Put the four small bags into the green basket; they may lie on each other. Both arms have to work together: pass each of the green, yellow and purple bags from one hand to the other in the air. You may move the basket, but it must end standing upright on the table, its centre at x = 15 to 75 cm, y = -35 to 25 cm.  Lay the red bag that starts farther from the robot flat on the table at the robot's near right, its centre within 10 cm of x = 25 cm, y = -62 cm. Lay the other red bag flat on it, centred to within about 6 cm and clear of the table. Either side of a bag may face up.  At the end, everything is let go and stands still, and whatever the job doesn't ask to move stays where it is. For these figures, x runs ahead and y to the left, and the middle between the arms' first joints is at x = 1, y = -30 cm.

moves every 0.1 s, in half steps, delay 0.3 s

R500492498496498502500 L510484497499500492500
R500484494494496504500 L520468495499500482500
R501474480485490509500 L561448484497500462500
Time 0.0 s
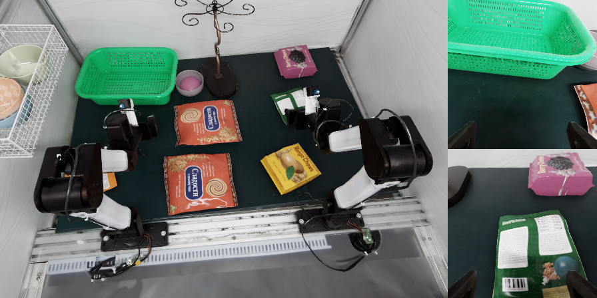C562 R569693393478548585597506522093 L424691381496544589599493507093

R502460472479486515500 L598428477498500444500
R503466454468478522500 L631428465491500429500
R499486434458472527500 L637440456482496421500
R498508416448466528500 L638456448472494420500
R493518403442462530500 L634462445466492419500
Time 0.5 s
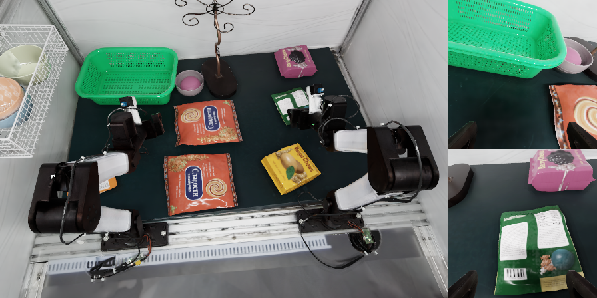C562 R571690390474553581597512523093 L435684378506545589597476505093

R491514403444460532500 L630460443461490423500
R491508401447460534500 L628454445459488423500
R489508401449460535500 L628448447457486427500
R489510399449462535500 L628446449457486427500
R489504401449462537500 L615448458458486435500
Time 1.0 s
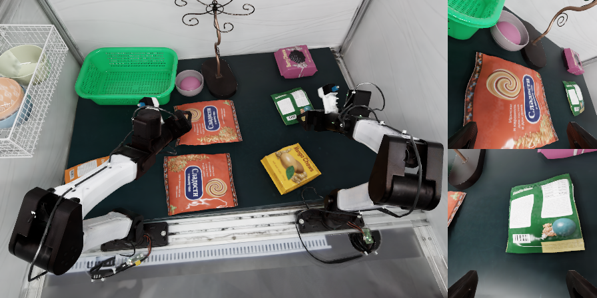C562 R576689380456567560590533530093 L467674367534549580576435508093

R491494403451462537500 L602456469458486441500
R493490401451462539500 L575470487463486455500
R493484397451462541500 L556478500468488464500
R494482391447460544500 L530484506480490477500
R496478391442460548500 L516486503489494485500
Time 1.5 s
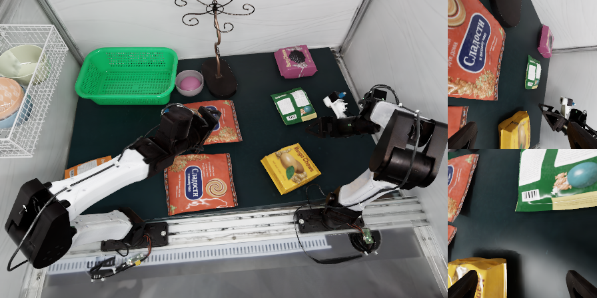C562 R580692367437572530578554532093 L493665357553550568545415527093

R491480401447464542500 L510486499495496492500
R488480411451468539500 L510484499498500494500
R481480428462474531500 L508484499
R480482446468480526500 L508484501
R483478463477488520500 L506486500
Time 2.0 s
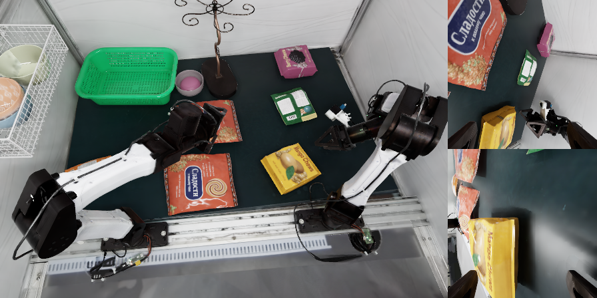C562 R583696353421562495559577526093 L497665358555551566533414539093

R486474473481494517500 L504490500
R487470479485498515500 L502496498
R487470481485498513500
R485470481485498513500
R487470481483498513500
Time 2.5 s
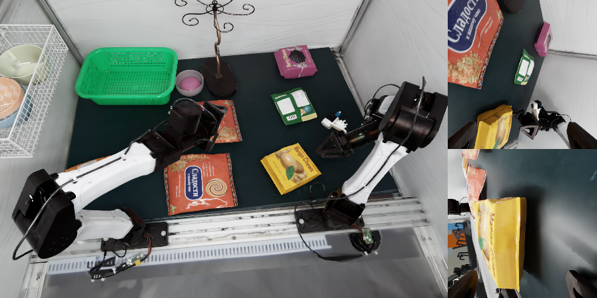C562 R582698348418555482551583524093 L498663358556550566532414539093

R487472483485500513500
R489476485487500511500
R491480487489500509500
R493484491492500505500
R496490496494502504500
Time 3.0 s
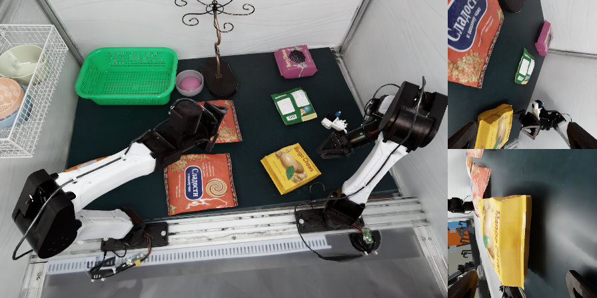C562 R582696347417552480548585522093 L498663358556551566532414539093

R498496500
hold
hold
hold
R486512501
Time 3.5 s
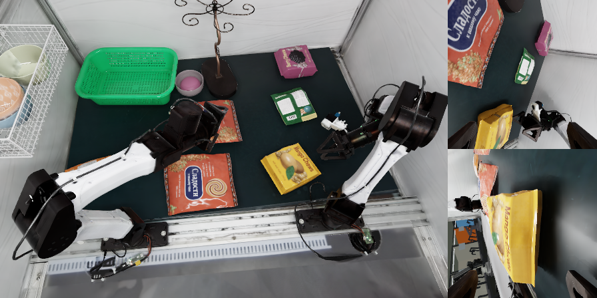C562 R581694345415548478545587518093 L498663358556551566532414539093

R470522500
R456532495500500500500
R450540494
R452532495504500496500
R454524493506502496500
R453514491508504495500
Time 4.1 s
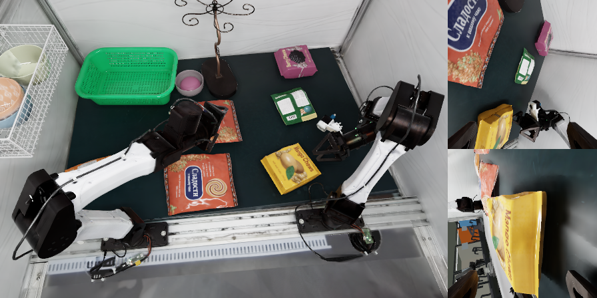C562 R576696344415547476544588516093 L498663358556551566532414539093

R455508491510504495500
R456508493513502493500
R458508495512504495500
R472516502510504495488
R485524507510504495488
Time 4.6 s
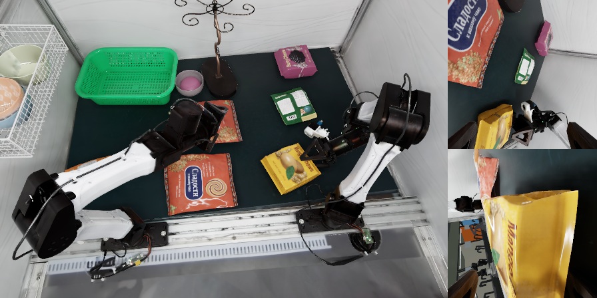C562 R566698340415546474543589515093 L498663358556551566532414539093

R495528512510504497475
R497530508508504499481
R496526506506502500468
R496522502504502500477
R496514502504502500460
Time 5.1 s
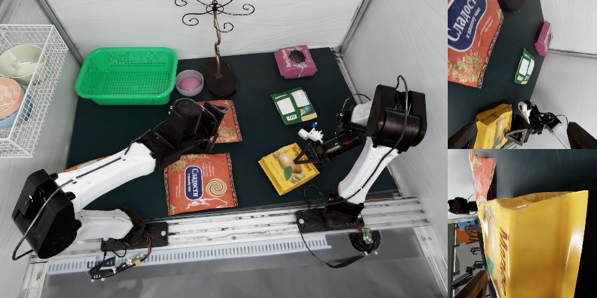C562 R562701339416549476545587517068 L498663358556550566532414539093

R496510500504502500460
R498510500504500498460
R498510500504500498460
R498510500
R498504500
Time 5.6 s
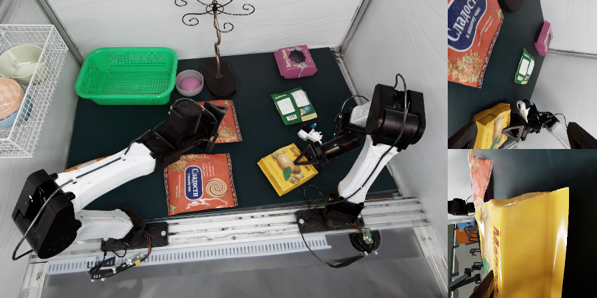C562 R562703339415548477545588517053 L498663358556550566532414539093

R500498502
R502474506
R503450510
R490416531502500494490
R476386550498500494490
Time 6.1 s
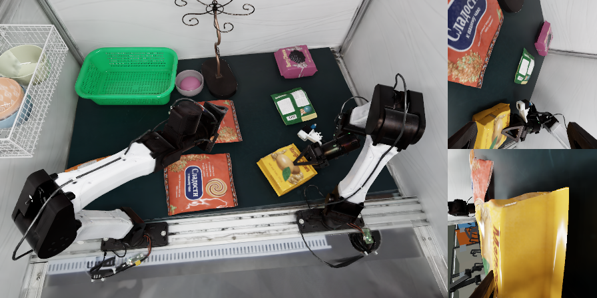C562 R562703339415548478545588517053 L498663358556550566532414539093

R449380573492502495490
R428382585486508497490
R413396594484514501490
R407404602484518503490
R406408606485522507490
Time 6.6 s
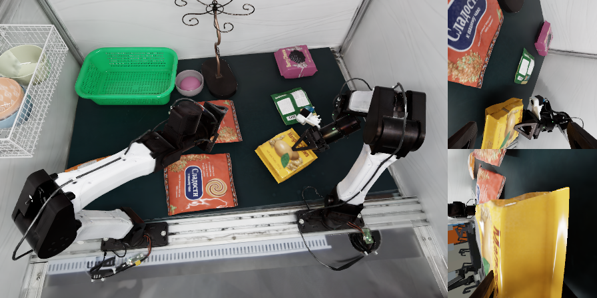C562 R558691350419555478550583525053 L498663358556550566532414539093

R404416609485524511490
R415420600489524515490
R423422593495524518490
R441428574497520516490
R454434561499516514490
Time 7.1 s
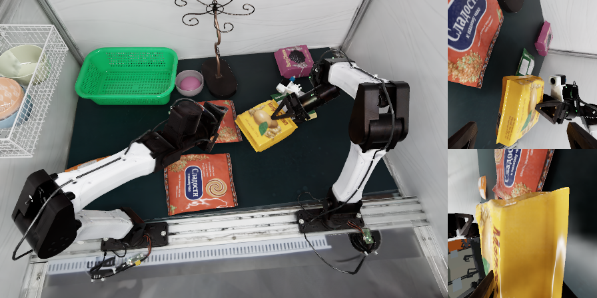C562 R541676370420556480553583520053 L498663358556550566532414539093

R469450542501510512490
R480464527503506512490
R487472517503504512490
R489472515505502510490
R489472513507500511490
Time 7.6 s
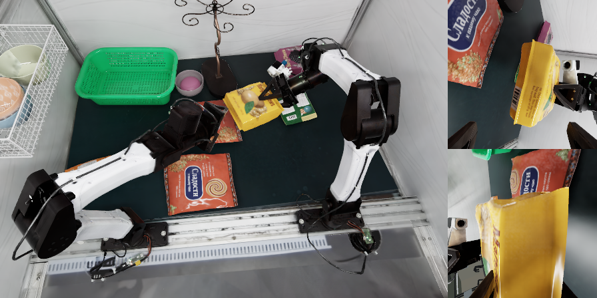C562 R532669381417553486552585511053 L498663358556550566532414539093

R489472513509500511490
R491474511509500511490
R493482510508500507490
R496486506506500504490
R498490504
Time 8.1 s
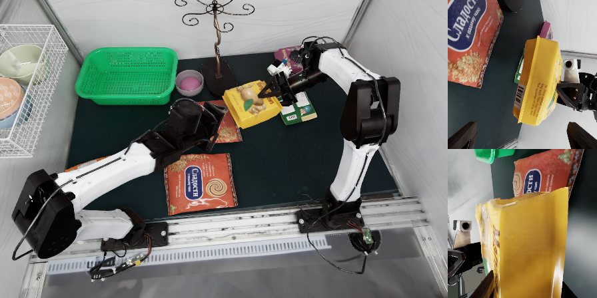C562 R531667382415551487550586510053 L498663358556550566532414539093

R500496500
hold
hold
hold
hold
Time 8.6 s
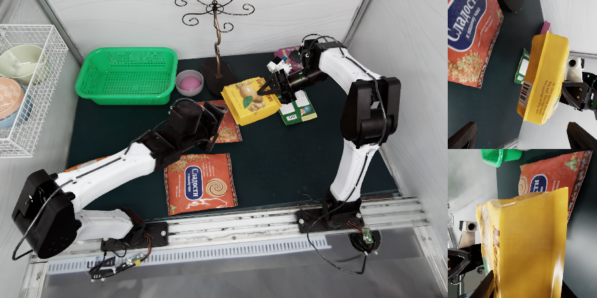C562 R531666383414549488548587512052 L498663358556550566532414539093

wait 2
L515504515500496500500
L530506528500494500500
L549508548498492500500
L556514562498490498500
L553514572500490498500
L549516574500492498500
L543514567500494498500
L538512561500494498500
L523510540500494498460
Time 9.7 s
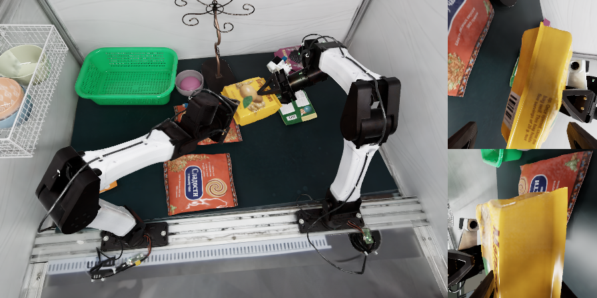C562 R531666383414549488548587512052 L508664367555551566532414540093

L510510525500494498460
L499510514498494498460
R500502498 L499508514500494498460
R500502496 L499508514500494498460
L499508514500494498460
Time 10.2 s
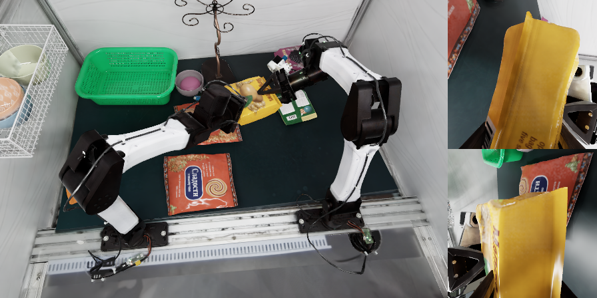C562 R531665383414549488548587513052 L515665374556551566532414539064

L499508514
L499506512
R496500496 L497504510
R494500494 L495504510
R494498494498496500526 L493502508
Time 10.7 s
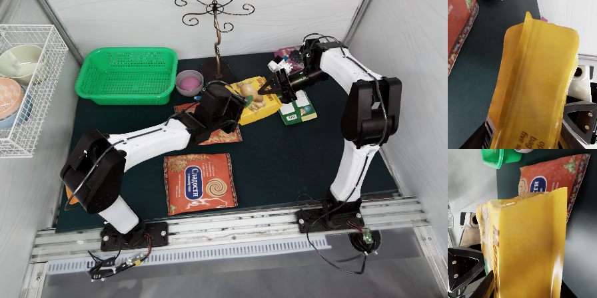C562 R531665384414549489548587513052 L515666374556550566532414539064

R493496491498496500526 L493502508
R491492491498496500522 L493502508
R496490502 L496490502
R518490505 L482482499502496502490
R539492509 L466478496500492504490
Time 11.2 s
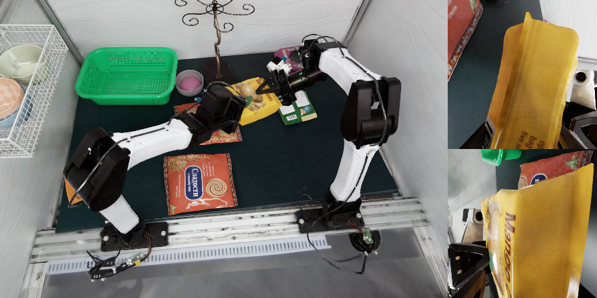C562 R530666382414550488548587514077 L515668375554551566530414541064

R563494512 L425474509498482506490
R581502516492504499500 L384476520493472512490
R593520523492514499500 L355476534489466511490
R595540523492520501500 L349474535489466511490
R589558514492532503493 L351478536489468509490
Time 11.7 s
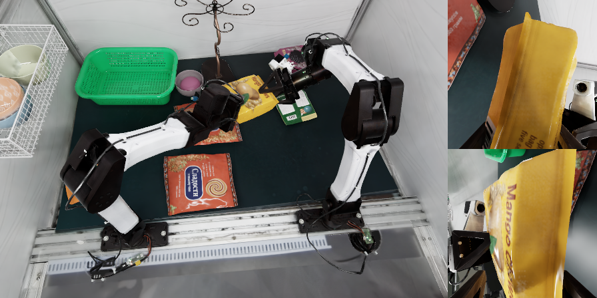C562 R534662382414549487547587517077 L509666377549552569529415544064

R584566510494544504493 L357478538489470509490
R579562512500554504492 L361476540489472507490
R576548525508560503495 L365474541491474507490
R580546536512562503493 L367480543491474509490
R585552540510564505495 L369494543489476509490
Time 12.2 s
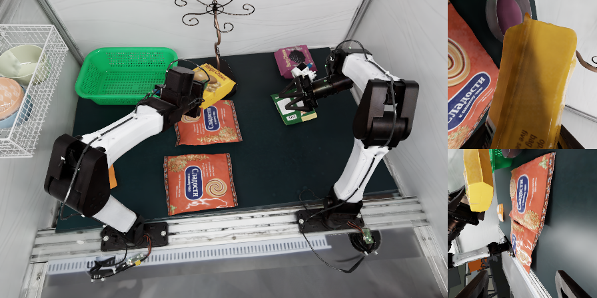C562 R549669380412547498547588503070 L477665390524560576519420557063

R591558541506568504492 L371510545485476511490
R597558539506570504494 L369516545483474511490
R604556537506572504500 L369514545485474511490
R611554540508572505500 L371510545487474509490
R609556542508570503500 L369508545487472509490
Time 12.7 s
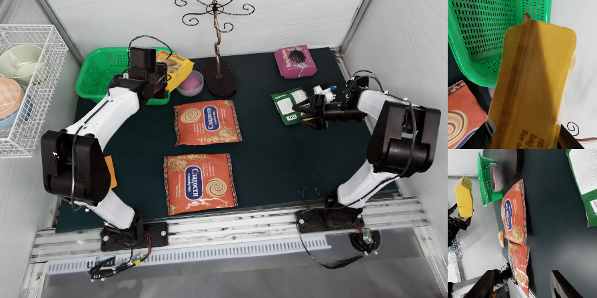C562 R562680376415544530542590486058 L445661403501563577505423563063

R605556544506566500500 L369510545487472509490
R585548548508554499500 L369512545487470509490
R571542551508546497500 L369518543487468509490
R555536546506536494500 L381520536485470507490
R545526541506530494500 L394524529486472505490
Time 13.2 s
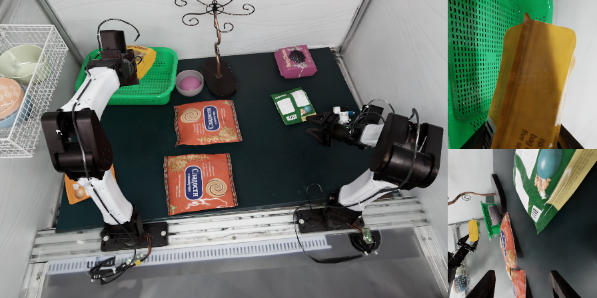C562 R575692375429540558528591470057 L414662416478567571492426567063

R541516537506524494500 L425524515488478503490
R538512529504520494500 L447526506488484503490
R534512522502516494500 L480520497490492501490
R531514518500516494500 L498512494492498499490
R531514516500514496500 L509504491494502500490
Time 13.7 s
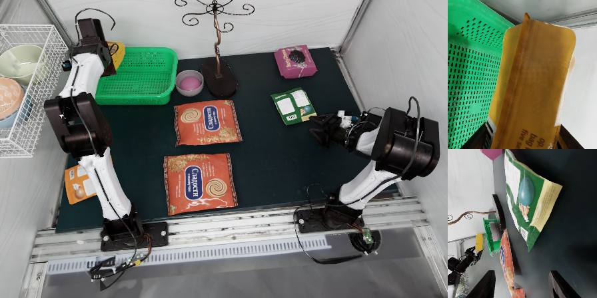C562 R579697378437538567523592469057 L389666425460567562480427566063

R531516516498514496500 L511500493494502500490
R525512514500512496500 L511500493494504500490
R519506511500510496500 L513500493494504500490
R513498509502506496500 L512502495
R508498505 L510500497
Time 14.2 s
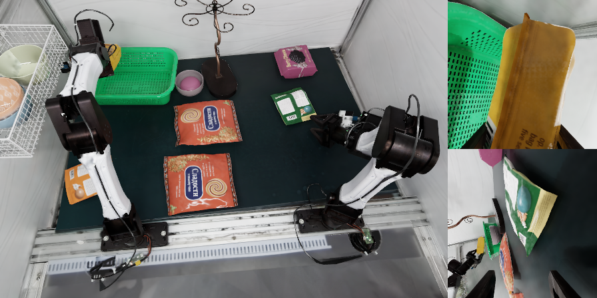C562 R581698380439539569523592468057 L386668425457568559478429567062

L508498499
L506496500
L504494502
L504494502
L504494502
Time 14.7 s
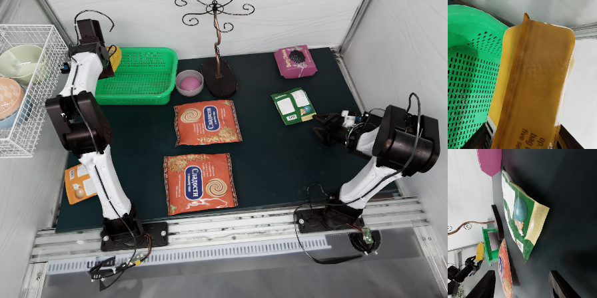C562 R583698381442540571524592468057 L387668424458570557478431569062

L504496502
L504496502
L504496502
L504496502
L504496502
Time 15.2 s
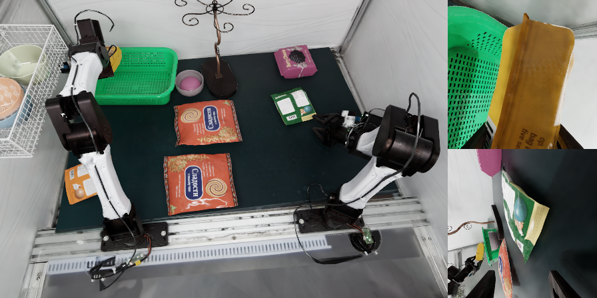C562 R583698381442540571524592467057 L387668424458570557479431569062

L504496502
L502496502
L500496502
hold
hold
hold
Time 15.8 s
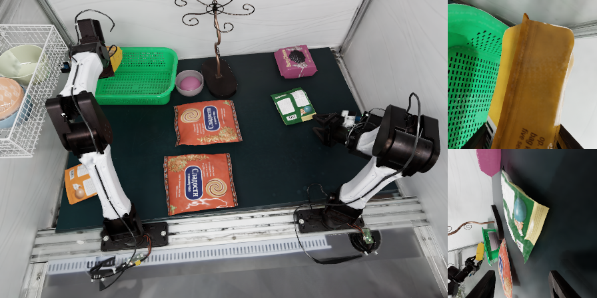C562 R583699381442540571524591467057 L387668424458570558479431569062

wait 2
R494506506 L504518500494500500490
R487514513502502500500 L508538503486502501490
R482522521 L510564503476506502490
R480524527502506500500 L510594503464508501490
R478522533500508500500 L508622499456508503490
R479518537502510500500 L505632492452506503490
R477512542500508500500 L503618486454506503490
R475512544498508500500 L501596482460504505490
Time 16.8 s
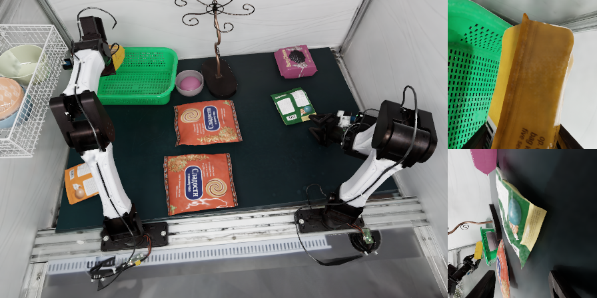C562 R580702383441540571523592468057 L388670427459572556482434573062

R473512544494510500500 L497574480466502506490
R473512542494510502500 L496562478472502506490
R475512542494510502500 L496550478476500504490
R475512542494510502500 L496548476480498505490
R484516529494508500481 L493542479482498505522
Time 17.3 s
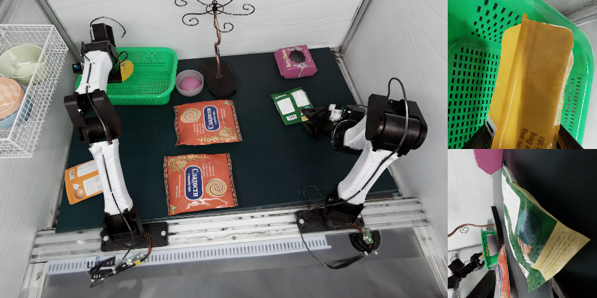C562 R574702391442538572524592471056 L389684429462581545486447584062

R493522514494508500481 L493540481484498505522
R502522504496508502471 L495540486484498505519
R502518504498506500480 L495544488482498503500
R502512506500506500471 L504530478482498503500
R502510504502506500480 L515522465480498501500
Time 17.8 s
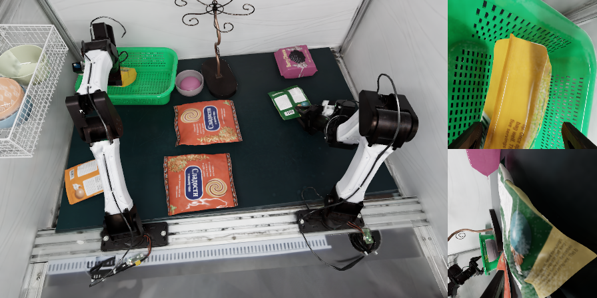C562 R571705397443540572524592468034 L389684429461581544487448585082

R502512504500506500490 L523508452478498500500
R502522498494506500492 L530484444478496500500
R501502492492506499492 L542462443486502495500
R499480488490506499492 L552446446495506492500
R482444477490504501492 L586438446503514480500
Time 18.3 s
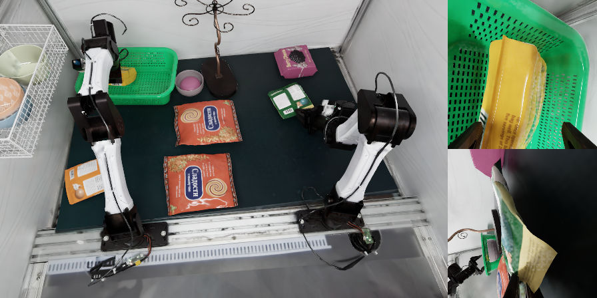C562 R570704398442537573524593472009 L391682429461581543489449585082

R464412465490504501493 L620442452512520469500
R433404451490502501495 L650456454515526461505
R410404445492500501495 L668468456515530457505
R396420439492500501495 L670478450515530457500
R394436434488504503495 L666484444515530457500
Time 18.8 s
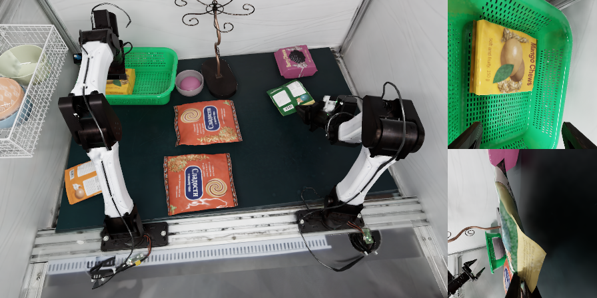C562 R567694396442538572524593471006 L405667422471581550492445583083

R402440433488508501495 L661490433515532459500
R410436434490510501495 L657490431515532463500
R432434443492514499495 L656494425515534465505
R447430456494516500495 L654498421514534469505
R468434476498518500495 L651508412514536471500
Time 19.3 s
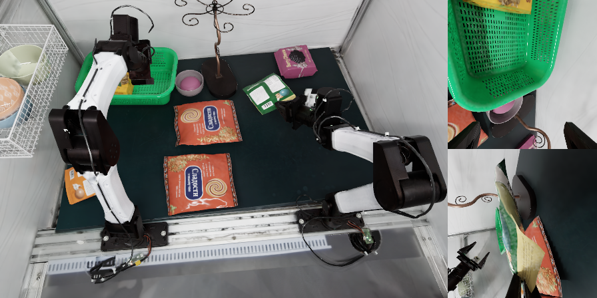C562 R542674382436538567527592473006 L438658411502577564497436577086

R481442487500516500495 L647512408516536475500
R498462498502516502495 L641516406518536477500
R506474504502514502495 L637516403520534479500
R507476509506512504495 L633520401521534481500
R503470508508510505495 L629524401521534483500
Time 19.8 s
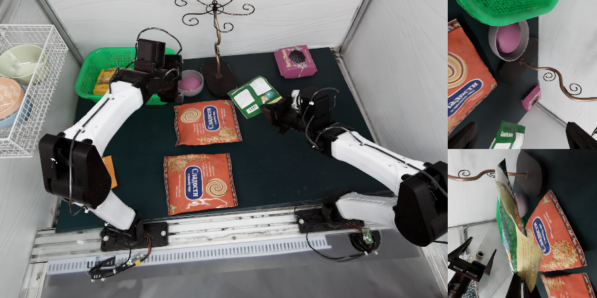C562 R530665372436542565529591469005 L469655393531565569505426567091

R499464510510508507495 L615530412521532485500
R499464510510506507495 L600532423523528488500
R499464510510504507495 L572530451519518489500
R499470508510504505495 L552526474517514491500
R498480506508502505495 L524516496511506493500
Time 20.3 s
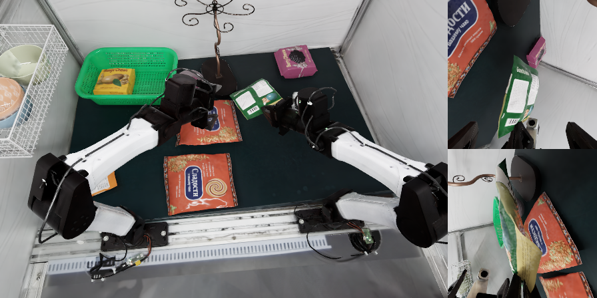C562 R531666372439545566529589465005 L497657371557550565514416552091

R498488504 L506524502
R498494502 L498536500
L496548498493500508500
L494552496491500509500
L494554496491498509500
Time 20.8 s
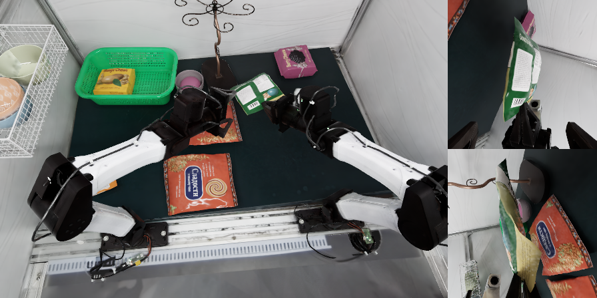C562 R531662373440541569526591469005 L507655367566537565511409541091

R500504498 L494548496491498507500
R500504498 L496532498494498506500
R500504498 L498512500
R500504498
R500504498
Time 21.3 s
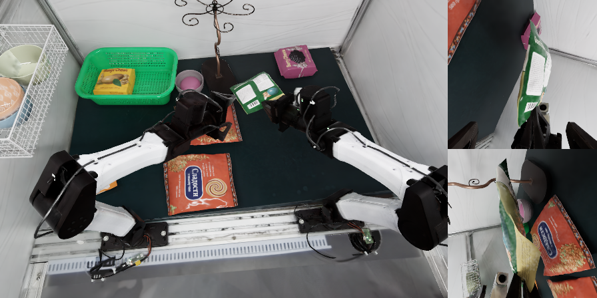C562 R531661374440540569525592469005 L506660366565541564513411543091

R500504498
R500504498
R500504498 L508504505502498494500
R500504500 L515508511503498488500
R500504500 L525514516505496482500
